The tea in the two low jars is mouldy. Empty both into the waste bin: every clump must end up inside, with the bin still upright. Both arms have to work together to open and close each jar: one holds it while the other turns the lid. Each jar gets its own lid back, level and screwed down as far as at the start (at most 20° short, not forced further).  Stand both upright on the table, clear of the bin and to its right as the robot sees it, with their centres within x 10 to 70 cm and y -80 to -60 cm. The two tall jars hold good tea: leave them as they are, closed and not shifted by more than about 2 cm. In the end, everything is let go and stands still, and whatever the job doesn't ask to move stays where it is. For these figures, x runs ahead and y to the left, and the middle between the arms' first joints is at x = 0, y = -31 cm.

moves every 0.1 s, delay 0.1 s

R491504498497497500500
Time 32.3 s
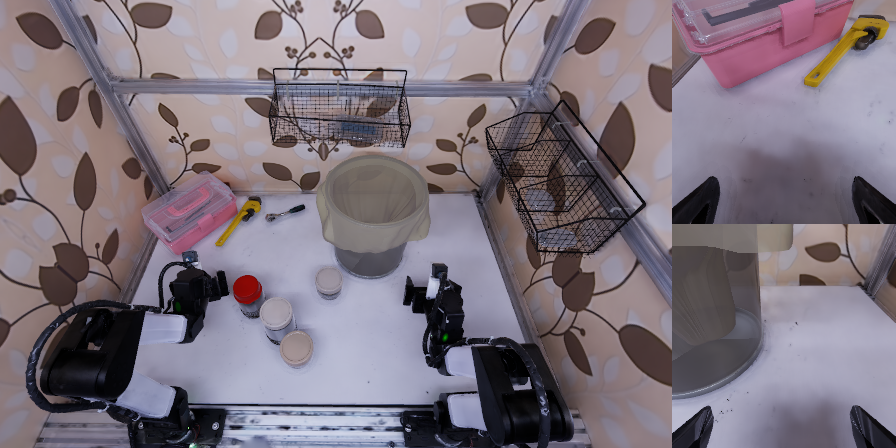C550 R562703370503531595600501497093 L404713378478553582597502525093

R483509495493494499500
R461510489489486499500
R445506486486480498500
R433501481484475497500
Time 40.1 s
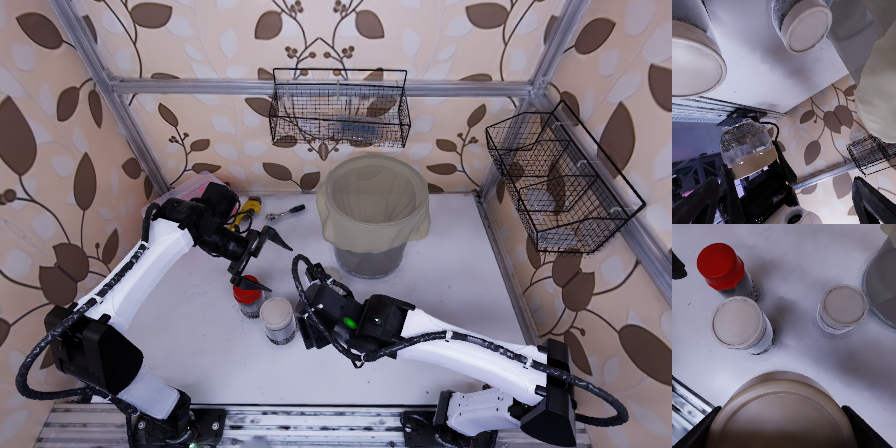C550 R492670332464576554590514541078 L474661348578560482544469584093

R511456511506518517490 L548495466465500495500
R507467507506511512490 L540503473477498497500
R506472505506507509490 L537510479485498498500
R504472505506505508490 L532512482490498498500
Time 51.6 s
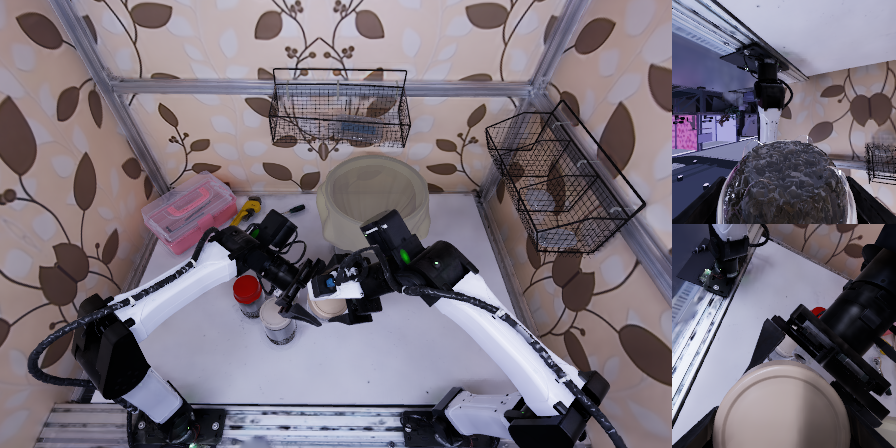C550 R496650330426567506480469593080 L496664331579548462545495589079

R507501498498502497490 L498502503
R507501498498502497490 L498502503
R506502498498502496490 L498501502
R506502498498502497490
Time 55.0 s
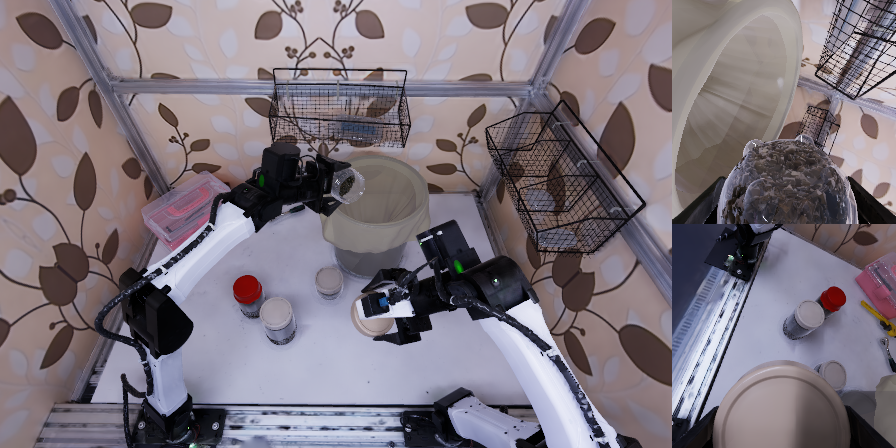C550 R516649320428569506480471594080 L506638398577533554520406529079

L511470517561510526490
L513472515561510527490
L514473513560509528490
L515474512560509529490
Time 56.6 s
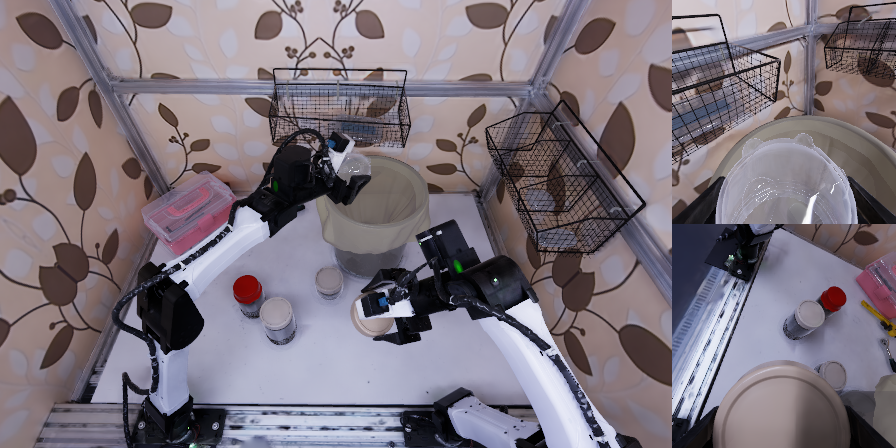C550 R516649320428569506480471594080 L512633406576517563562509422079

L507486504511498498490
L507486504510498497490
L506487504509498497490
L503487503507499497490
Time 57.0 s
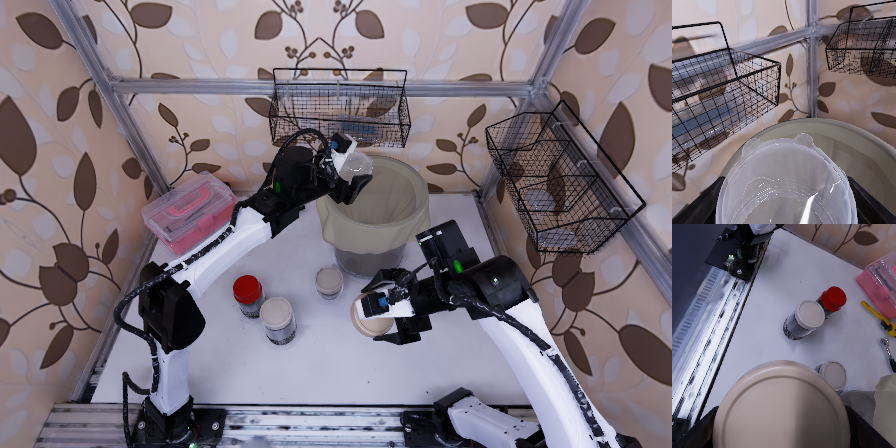C550 R516649320428569506480471594080 L514633406575515564563513423079

L501488502506499497490
L499490502504499497490
L499494501
hold
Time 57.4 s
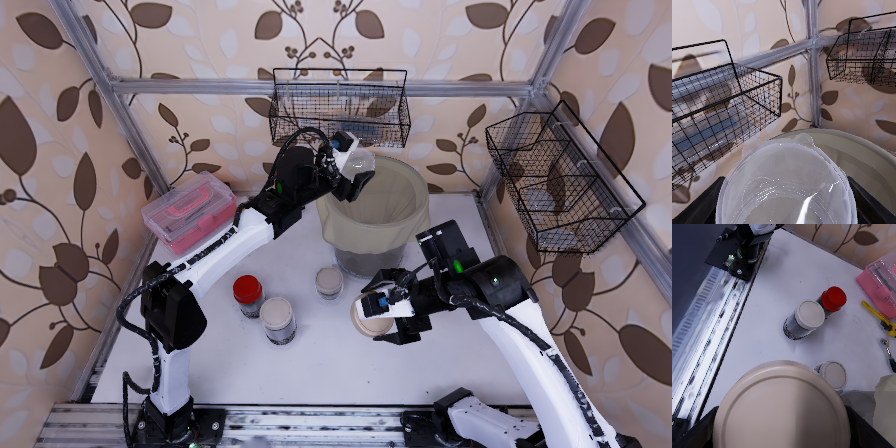C550 R516649320428569506480471594080 L514629407575509566564516425079

L499502500
L499502499
hold
hold
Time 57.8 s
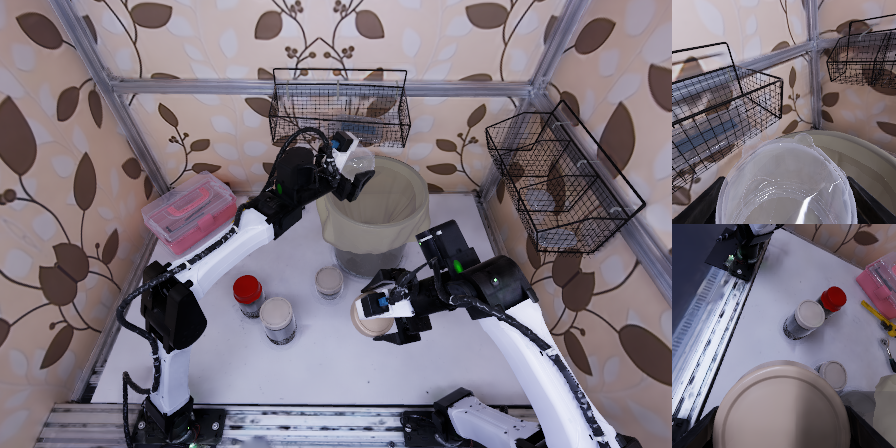C550 R516649320428569506480471594080 L514630407575509566564516425079

hold
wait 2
L498500495489501495490
L497501490480501489490
L494500481463501480490
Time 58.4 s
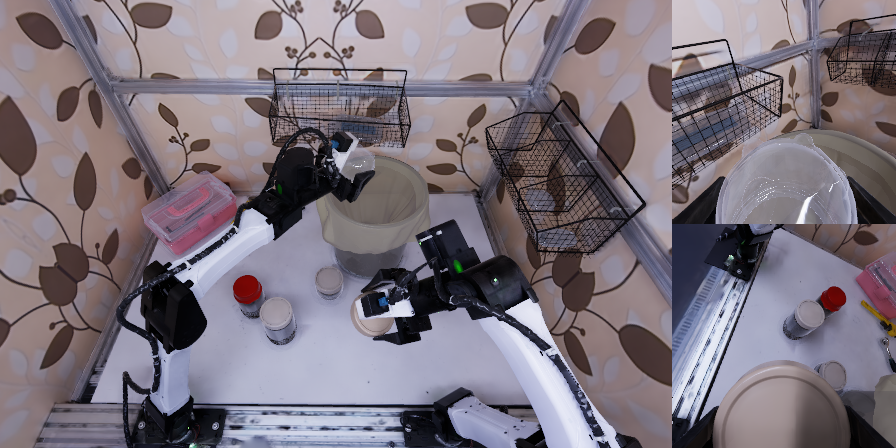C550 R516649320428569506480471594080 L514632407575511565565509424079

L491494471451502472490
L486487461442500468490
L483479454439499465490
L482477448436497466490
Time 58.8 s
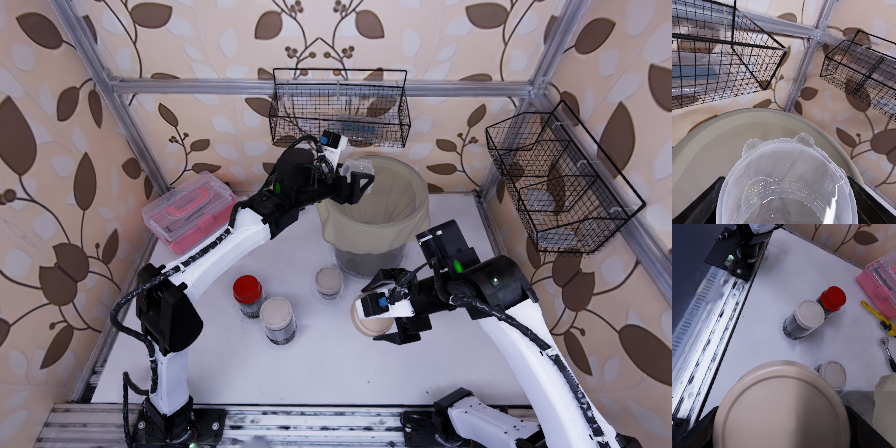C550 R516649320428569506480471594080 L513634399578522558561456434079

L481482447433496467490
L481493445430495471490
L480502443427495474490
L479512437426496480490
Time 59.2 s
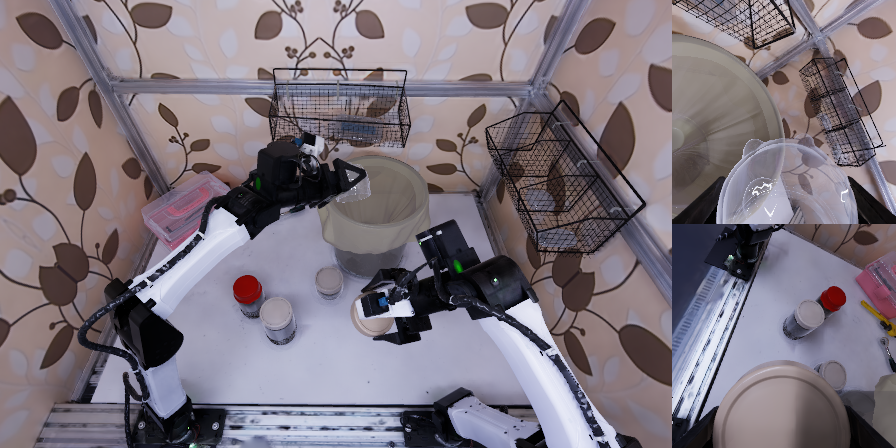C550 R516649320428569506480471594080 L508629385584530546542412479079

L478517431425498484490
L479524424429501490490
L479530420432504494490
R497500503 L481540420437506500490
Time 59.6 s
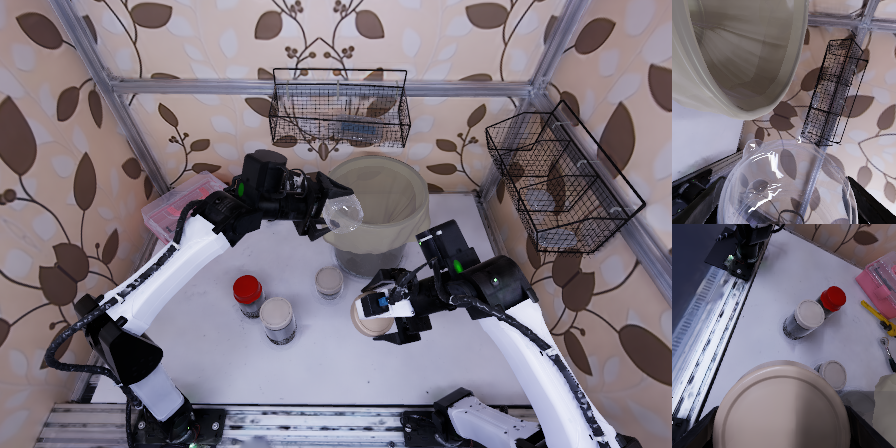C550 R516649320428569506480471594080 L503635365588542523531414540079

R495500507 L483547422440508503490
R484500514 L486553427441508506490
R476500520502500500490 L487556431441508507490
R466501522503499500490 L489548439446506508490
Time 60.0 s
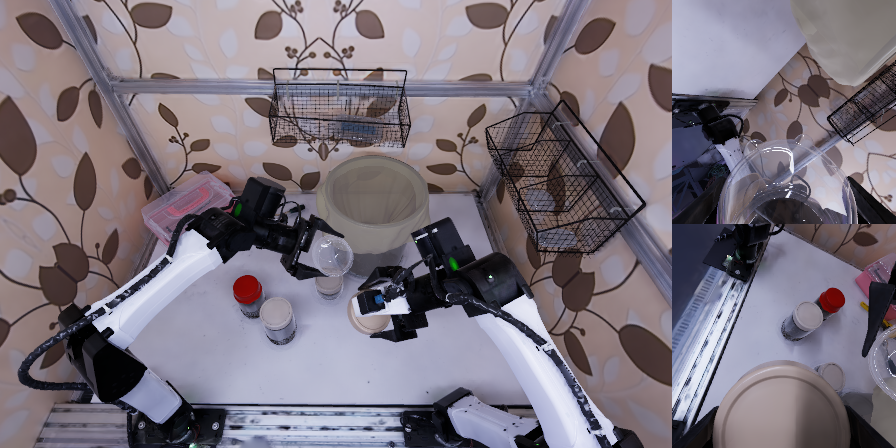C550 R512649322428569505478470593080 L498653347585552493538448577079

R462502524503499500490 L491540444451505508490
R464504521 L493525454461504506490
R470502517503500501490 L495519462467504505490
R482501512503501502490 L496511472476503503490
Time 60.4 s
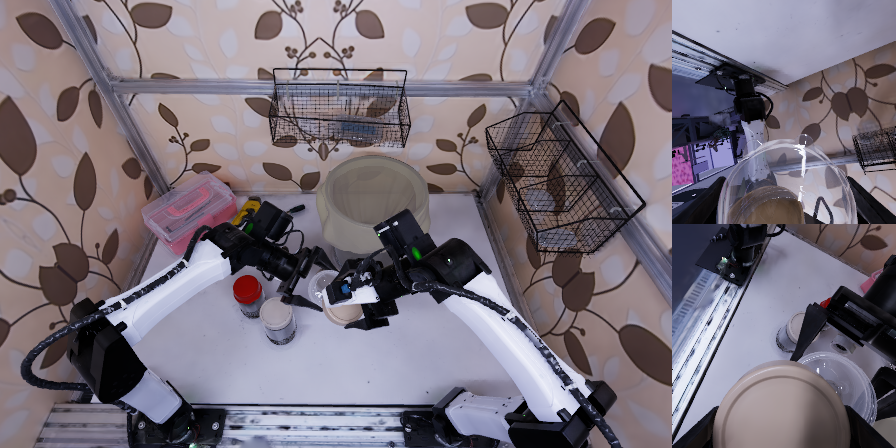C550 R500652327429570502474471592080 L496663337581552474541479589079

R490501509 L496506479481503502490
R496500506 L497504482485503502490
R498501503 L497503484487503502490
R499502501 L497503484487503502490
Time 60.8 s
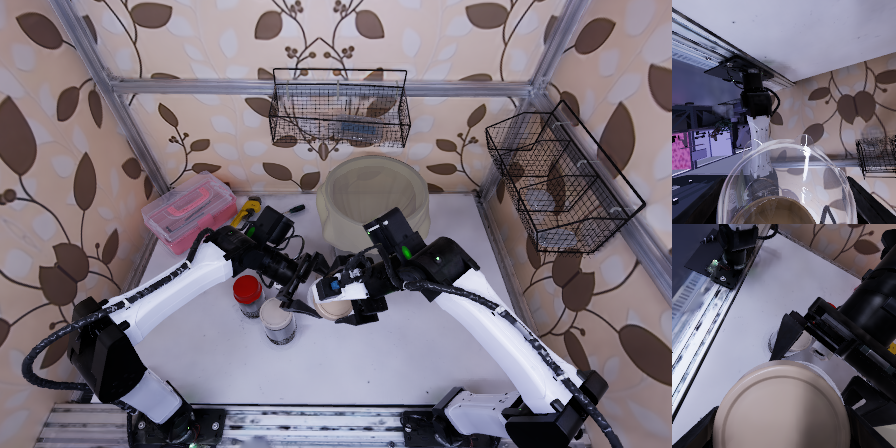C550 R498652329428569504476469592080 L496664335581551471542484589079

R500503501 L497503484487503502490
R500503500 L497503486488502502490
R500503500 L497502489491502502490
R501503500 L498501493494501501490
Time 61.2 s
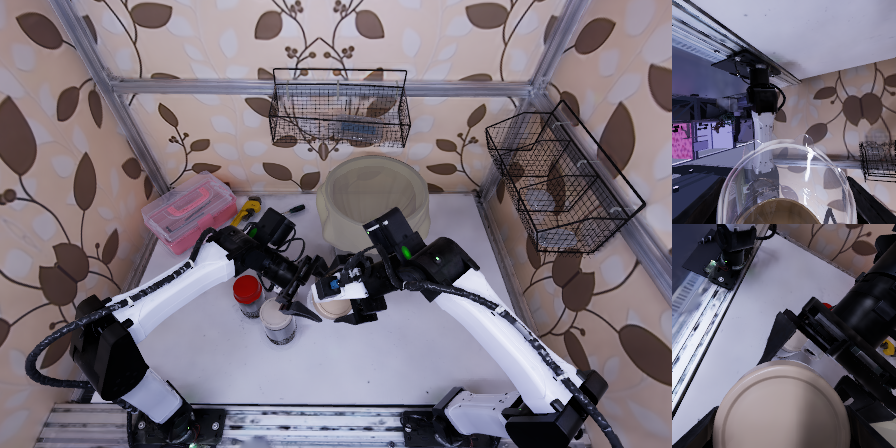C550 R498652330428569505476469592080 L496665332580549465543492590079

R501502499 L498501496497500501490
hold
hold
hold
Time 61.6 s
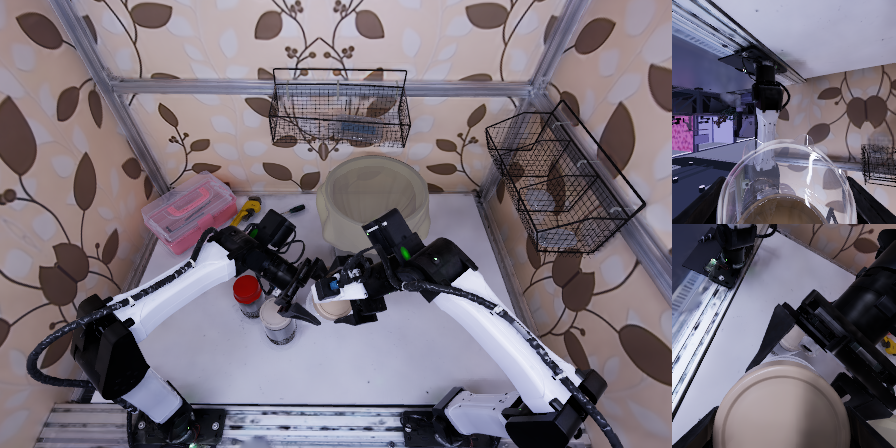C550 R498653330428569504476469592080 L496665331580548464544496590079

hold
hold
hold
hold
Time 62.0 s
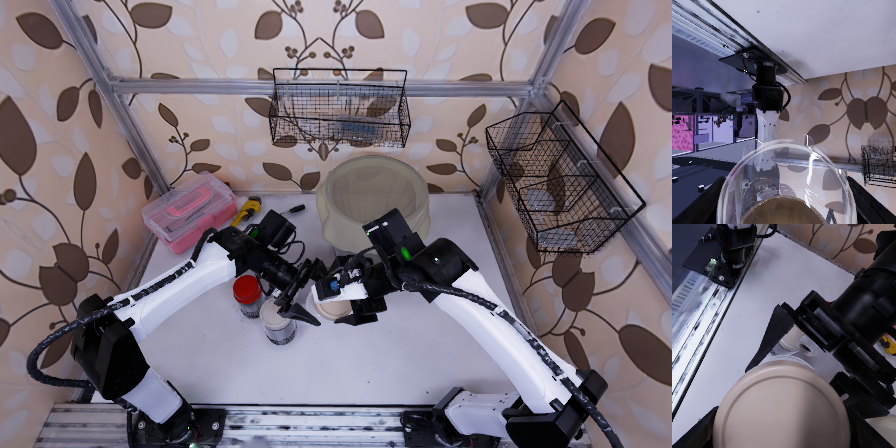C550 R498652330428569505476469592080 L495665331579548463544496590079

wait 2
R499502501
R497504502
R495508504
R493512505
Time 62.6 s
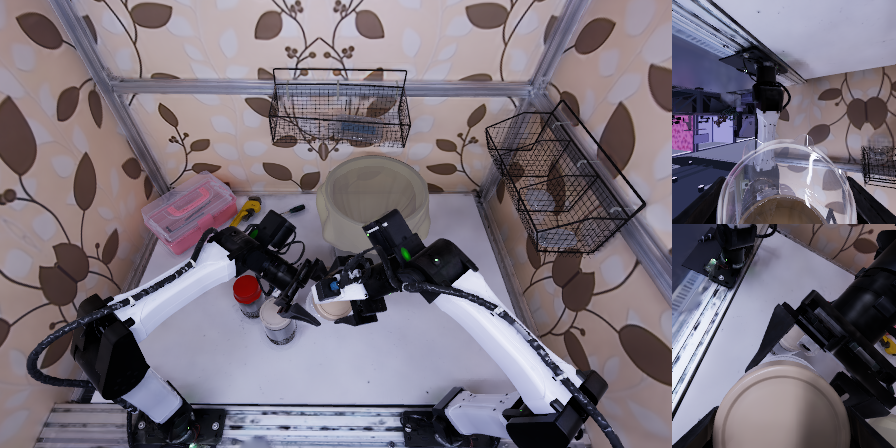C550 R498653330428569504476469592080 L495665331579548463544496590079

R491515506
R489516507
R491516504 L501497501
R492514503 L500497501
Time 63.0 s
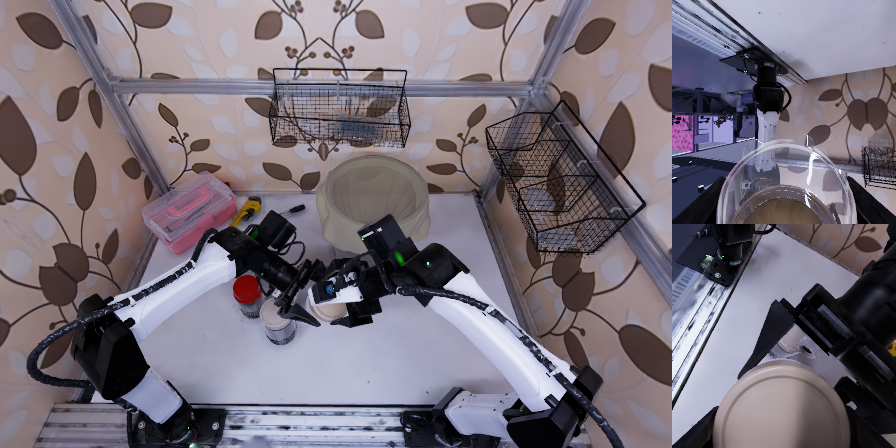C550 R496658331428569505476468592080 L495665331579549463544496590079

R494509502 L500498502
R495506501 L501496501
R495503500 L501494500
R495503500 L502494500
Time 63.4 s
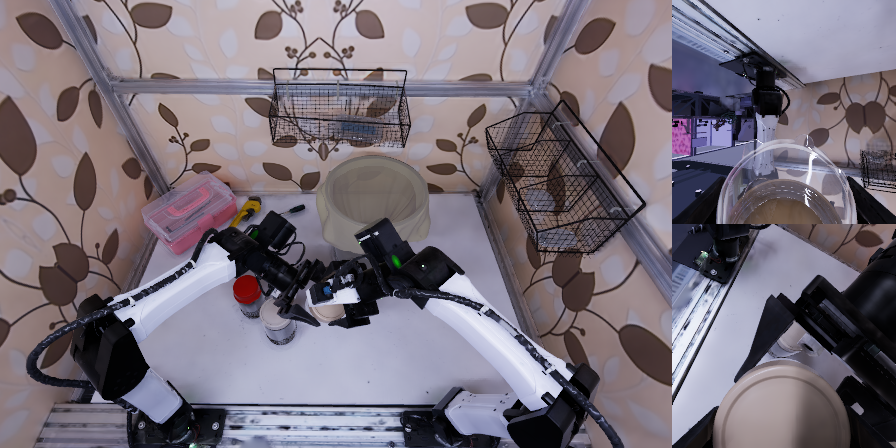C550 R495660332428570506477469592080 L495666331579551465543496590079

R496503500 L502494500
R496503500 L502494500
R496502500 L502494499
R496502499 L502494499
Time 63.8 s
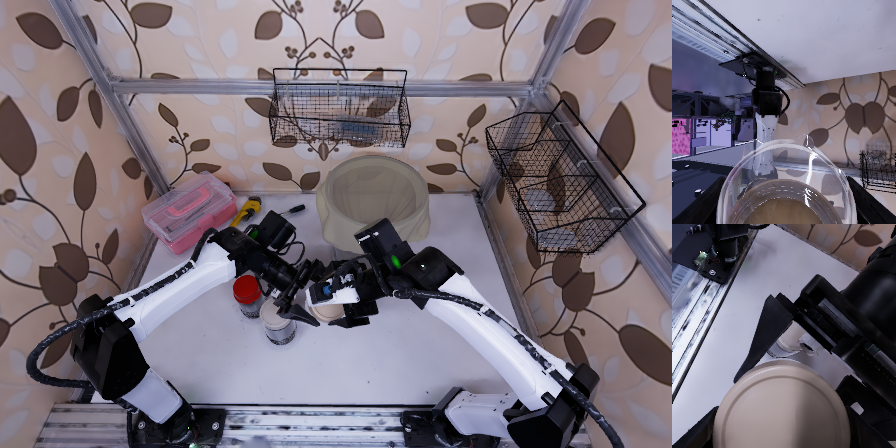C550 R495660332428569506478469592080 L495667332579551465543496590079

R497502499 L502495499
R497502499 L502495499
R497502499 L502495499
R497502499 L502495499
R497502499 L502495499
R497502499 L502495499
R497502499 L502495499
R497501503496508502490 L502495499
R496500507493518504490 L502495499
R498500509487534508490 L502495499
R501500511483547510490 L502495500
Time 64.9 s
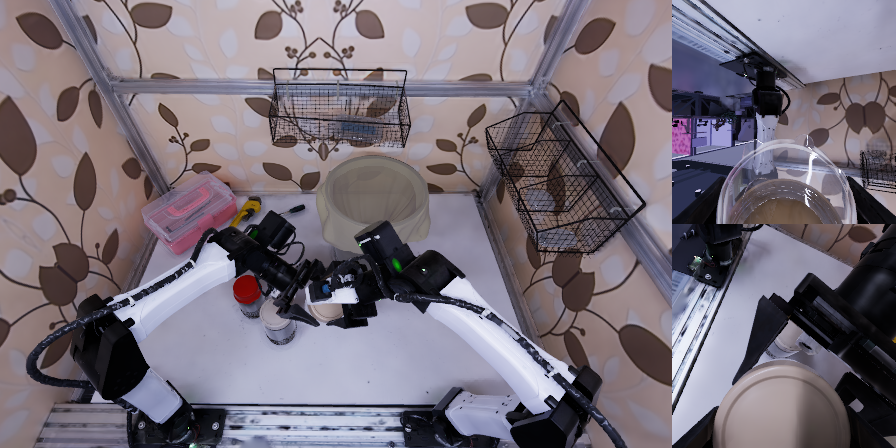C550 R495660332427568512490472596080 L495666331579550464543496590079

R503500512479556513490 L502495500
R505502514476562514490 L502496501
R507503514474565515490 L502497502
R509505513474566516490 L502498502
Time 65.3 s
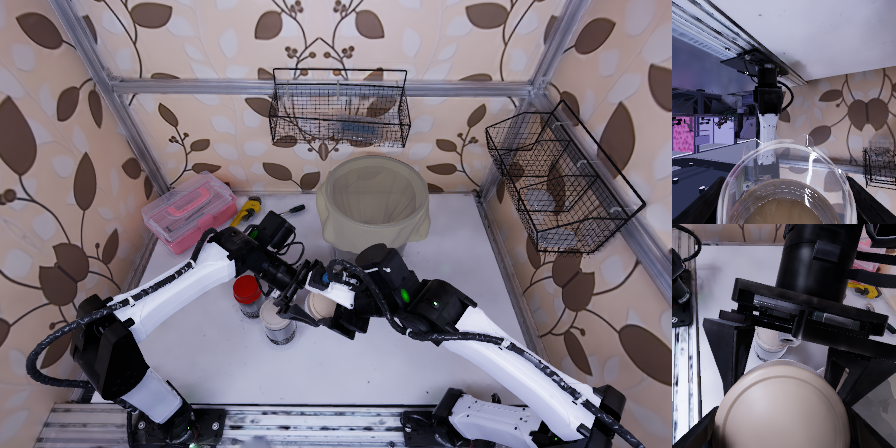C550 R495658332432563538541490590080 L495665331579549463544495590079

R511504511475567517490 L502499502
R513505509475567517490 L501501503
R511504508477562517490 L501501503
R509502506479557515490 L501501503
